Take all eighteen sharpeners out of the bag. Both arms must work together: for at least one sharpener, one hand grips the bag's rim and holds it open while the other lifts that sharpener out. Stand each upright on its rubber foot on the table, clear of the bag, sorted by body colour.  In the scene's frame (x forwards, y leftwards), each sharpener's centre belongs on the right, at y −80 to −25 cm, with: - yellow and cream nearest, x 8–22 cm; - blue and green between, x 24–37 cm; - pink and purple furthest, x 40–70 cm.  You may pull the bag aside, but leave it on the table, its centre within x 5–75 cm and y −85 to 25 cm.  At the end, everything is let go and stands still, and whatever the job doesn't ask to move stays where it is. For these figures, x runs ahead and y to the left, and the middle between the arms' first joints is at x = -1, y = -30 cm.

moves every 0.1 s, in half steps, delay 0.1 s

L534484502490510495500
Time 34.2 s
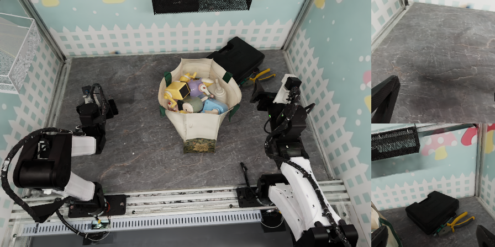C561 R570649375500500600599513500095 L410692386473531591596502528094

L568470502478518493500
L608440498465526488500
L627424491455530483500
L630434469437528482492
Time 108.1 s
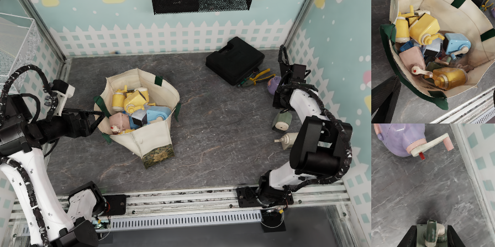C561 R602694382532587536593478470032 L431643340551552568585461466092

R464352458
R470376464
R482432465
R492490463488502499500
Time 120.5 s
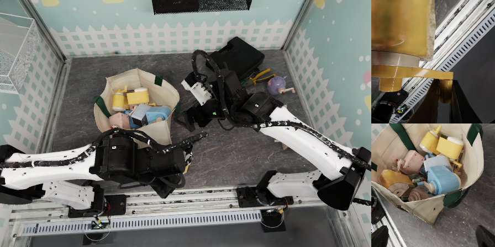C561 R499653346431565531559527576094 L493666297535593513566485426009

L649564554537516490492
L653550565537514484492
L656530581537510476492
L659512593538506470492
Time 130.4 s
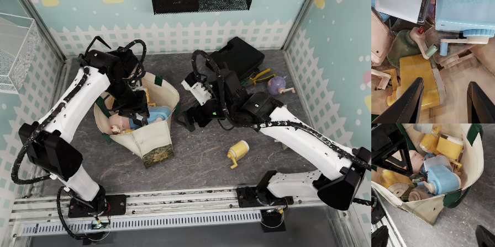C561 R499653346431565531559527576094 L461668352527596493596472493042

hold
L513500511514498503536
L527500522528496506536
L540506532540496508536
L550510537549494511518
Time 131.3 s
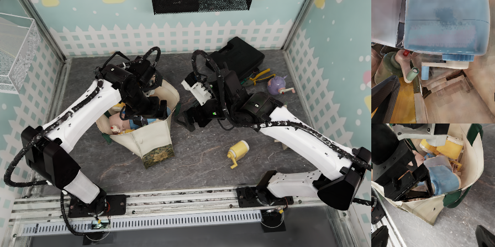C561 R499653346431565531559527576094 L470675355522597511597479487094

L520544537516492499500
L520540531512496499500
L515528523510496499500
L509520517508496500500
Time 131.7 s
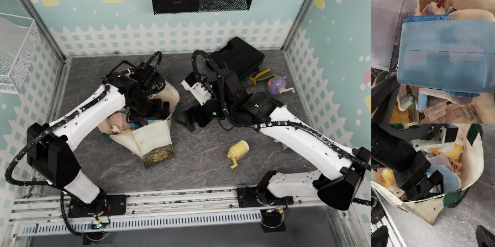C561 R499653346431565531559527576094 L472682358522596516597479488094

L505512510506496500460
L506508508506498502460
L504510506504498502460
L504510506504498502460
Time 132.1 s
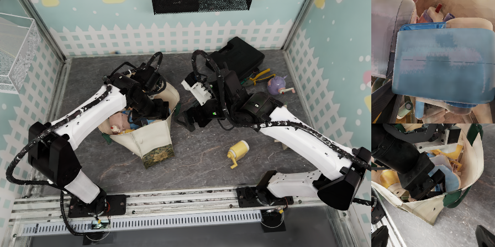C561 R499653346431565531559527576094 L473682359523596517597479488084

L504510506504498502460
L502510506
L502508506
L502508506
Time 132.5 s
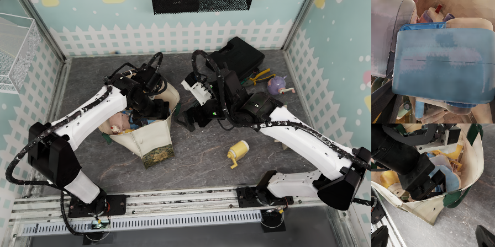C561 R499653346431565531559527576094 L473682359522596518597480489084

L502508506
L502508506
L502508506
L502508506
L502508506
L502508506
L502508506
L502508506
L500508506
L500508506
R518492499488504503500 L502488506
R536484496478510507500 L502468506
R553470489463516512500 L504434506504502496490
R561454479455518520500 L508400504507502490490
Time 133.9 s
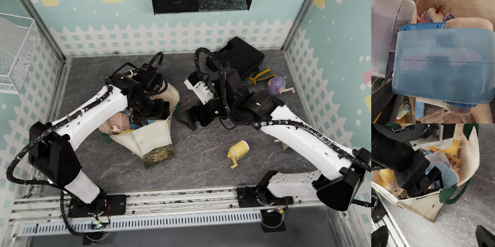C561 R502654347432567529562532572094 L473682360521596518598481489084

R560440471447520525500 L514372499515508475490
R558442465438522527500 L517364487518512465490
R544448468430522526500 L522356465519518455490
R534454472426522526500 L533336454523524445490
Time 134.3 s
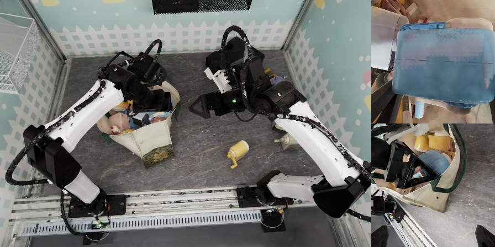C561 R512645348428565525566553552094 L476670361529593523595473486084

R517462485424520526500 L556338457524528437490
R506470496421520524500 L578352460520532435490
R500474506421520524500 L590384471515534441490
R495472512421520524500 L591404477513534445490
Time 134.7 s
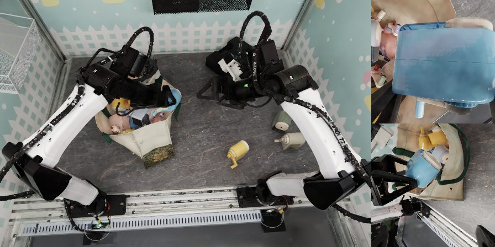C561 R516638350423562514564574522094 L482654357552581526585453474084

R495474512421520524495 L569422482512526457490
R493474512421520524495 L545436488510518468490
R489478509425518522500 L523452491507512478490
R485480509429518520500 L515458491505508484490
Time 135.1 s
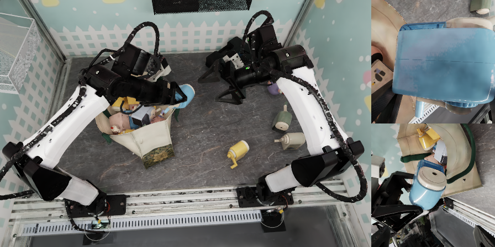C561 R516635356418558503557581486090 L491648356566571523574442466084

R468492504437514519500 L511462491505508486490
R456502502443512517500 L509464490505508486490
R462502498459508512500 L508466492507506488490
R474502497475504509500 L504468496507504490490
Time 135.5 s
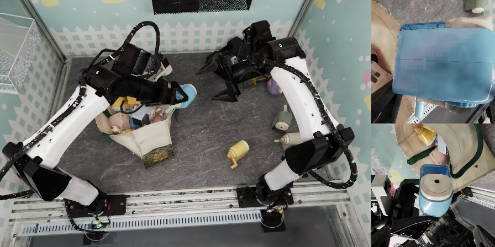C561 R512634359415552496549577459090 L492647355569569521571440464084

R486500499486502505500 L500472496506502494490
R492502498490500505500 L498476498506500496490
R492502496492498504500 L496480498504500496490
R492502496494496504500 L496490498
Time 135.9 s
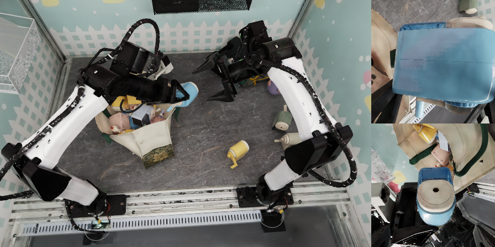C561 R511634360414550495546575453090 L493645355571567521569438462084

R494502496494496504500
R496504498
R498502498 L500504502
L500504502
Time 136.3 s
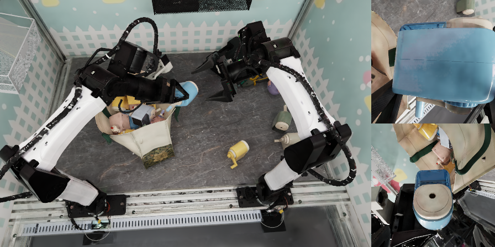C561 R510634359413548493545575452090 L493643354572566522568438461084

L500504502
L500504502
L500504502
L500504502
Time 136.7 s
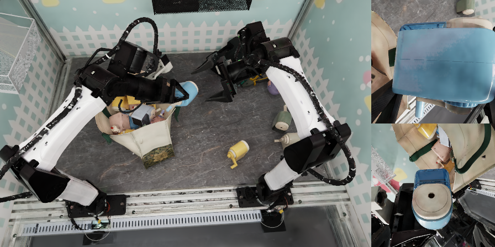C561 R510634359413548492545574451090 L493643354572566522568438461084

L500504502
L500504502
R472514498506496496500 L500504500
R444530497510490493500
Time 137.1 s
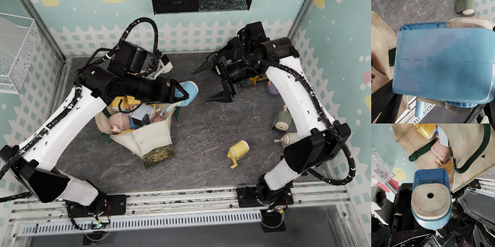C561 R509634359413548491546574451090 L493643354572566522568438461084

R428542496510492493500 L500504500
R431546508508500494500 L500504502
R449540519506508496500
R461526524508510498500
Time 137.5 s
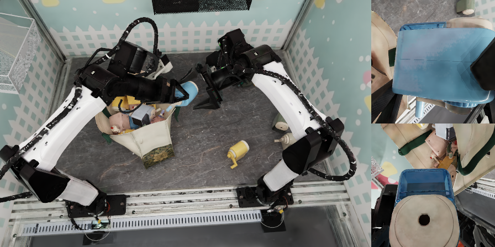C561 R499640355415550484552574457090 L493643354572566522568438461084

R477510525508510498460
R489502521508510498460
R497502520506510498460 L500504500
R501506516504510496460
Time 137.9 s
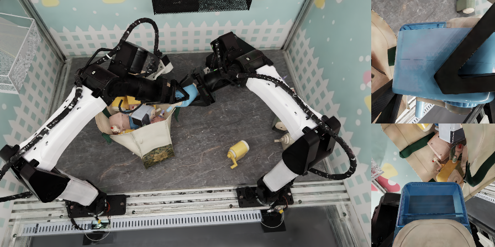C561 R495642355414550486551575458058 L493643354572566521568438461084

R501506516504510496460
R501506516502510496460
R501504514502508496490
R503502512502508496490
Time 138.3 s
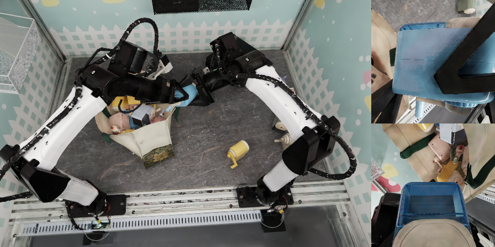C561 R494642356414549486550576458058 L493644354572566521568438461084

R505502510502508496490
R504502508500506496490
R504502504
R504502504
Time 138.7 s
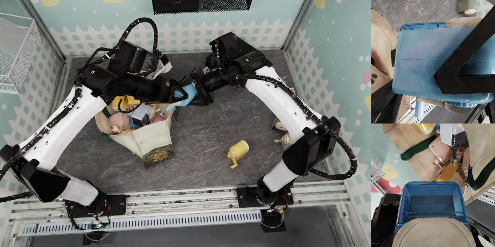C561 R494642356414550488550576458058 L492644355572566522569438461084

R504502504
R504502504
R504502504
R504502504
R504502504
R502502502
R502502502
R502502502
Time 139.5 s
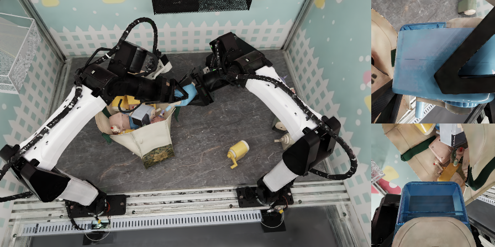C561 R494642356414550488550576458058 L493644355572566522569438462084

hold
hold
hold
hold
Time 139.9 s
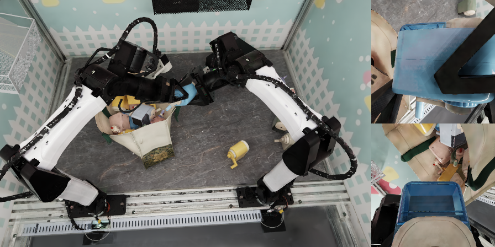C561 R494642357414551489550575458058 L493644355572566522569438462084

L500500498500500500514
L500500498500500500512
L500500498500500500511
R494492492502492506490 L498502496
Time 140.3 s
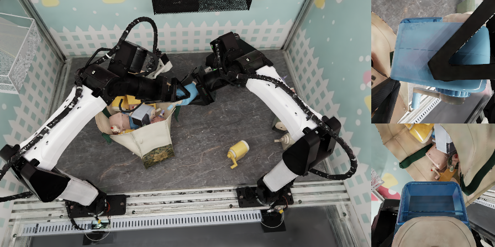C561 R496644359417555493552573455058 L493643355572565523568438462094

R487486483501488510490 L496504496
R485482481503486512490 L494506496
R487480483503486512490 L478492491
R489480485501488512490 L461478486
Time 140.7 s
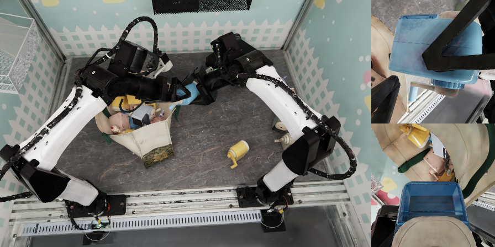C561 R496645359417556493552572454058 L493643355573565523568438462094

R491484487501490510490 L437454476
R492486492502494508490 L419434473
R494490496502496506490 L394442466506502504500
R496494498 L378464457508502508500
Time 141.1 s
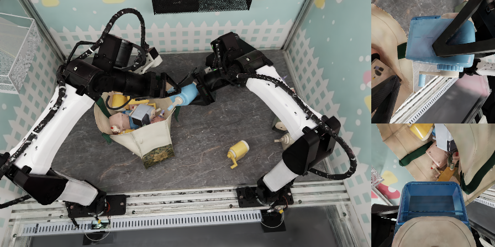C561 R495643358415552490551574456058 L485634354573564525568438461094

L366510454511500511500
L366536454517498511500
L366552454525492511500
L370548459532486510500
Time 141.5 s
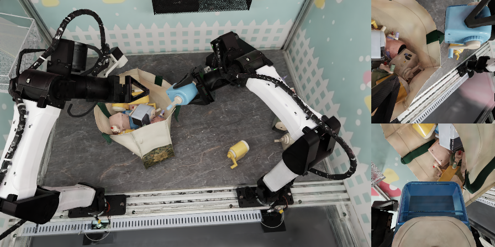C561 R495643358415551490550575457058 L462632349569563537572443461094

L376540465537482510500
L382540467537478510500
L401544474532480510500
L417548477526482509500
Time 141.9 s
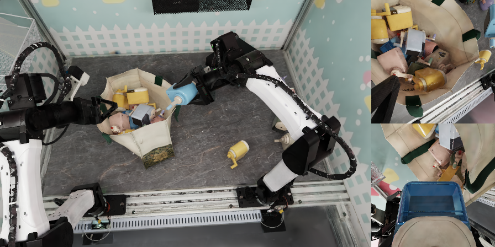C561 R495643358415551490550575457058 L439638343556556561583455466094

L457534484516496505500
L486520491508506502500
L506508496502512498500
L508508496498510496500
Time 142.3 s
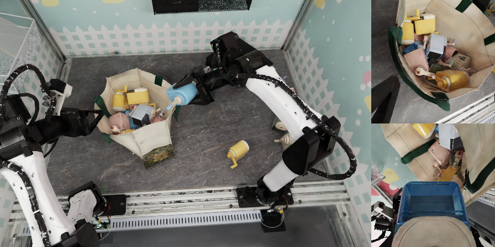C561 R495643358415551490550575457058 L430642340547552571588463469094

L506510498494506496500
L506510498492504494500
L504510500492502496500
L502506498
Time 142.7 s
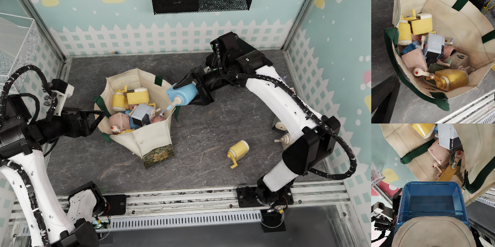C561 R495643358415551489550575457058 L430642340550552570586463466094

L500504498
hold
hold
hold
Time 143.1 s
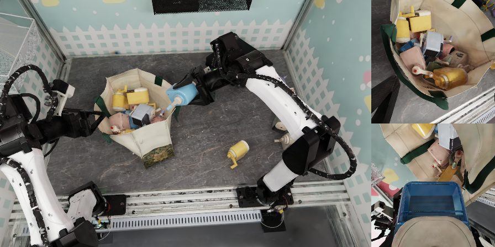C561 R495643358415551489550575457058 L431643340551553568586461466094

hold
R498480500502504504490 L505494510512506503500
R496462502503506510490 L513488519524514507500
R492432502505508518490 L524480529539522514500
R488410501507508526490 L530470536553530519500
